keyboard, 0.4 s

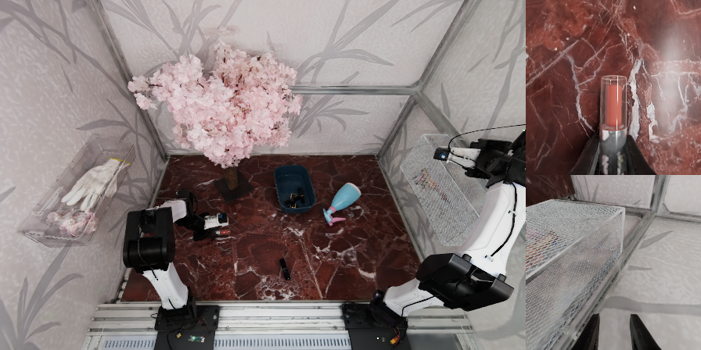R 609 463 467, 32 47 82, 3 -87 49, 30. L -189 875 402, 50 86 6, 15 -2 -99, 21. Camera 889, 1 78 63, 100 -1 0

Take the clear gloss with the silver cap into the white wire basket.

R> a102 f32 s42 q7 j4 L> d46 r68 w12 i9 e1 l1 x21
